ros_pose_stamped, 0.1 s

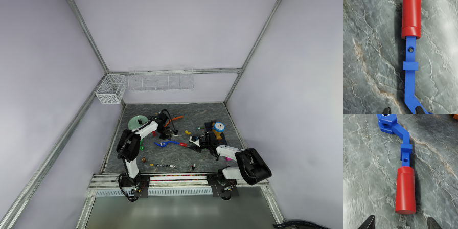R 235 -105 58, 24 83 -50, 96 -27 1, 47. L 295 58 75, -8 -47 -88, -97 24 -4, 21. Camera -108 38 889, 62 0 -78, -2 -100 -1
right_pose: {position: {x: 0.2349, y: -0.1052, z: 0.0579}, orientation: {x: -0.690, y: -0.524, z: -0.402, w: 0.297}}
right_gripper: {position: 0.0474}
left_pose: {position: {x: 0.2946, y: 0.0575, z: 0.0749}, orientation: {x: 0.593, y: -0.767, z: 0.167, w: 0.183}}
left_gripper: {position: 0.0208}

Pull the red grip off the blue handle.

right_pose: {position: {x: 0.2349, y: -0.1052, z: 0.0580}, orientation: {x: -0.690, y: -0.524, z: -0.402, w: 0.297}}
right_gripper: {position: 0.0488}
left_pose: {position: {x: 0.2795, y: 0.0559, z: 0.0595}, orientation: {x: 0.575, y: -0.775, z: 0.152, w: 0.212}}
left_gripper: {position: 0.0200}
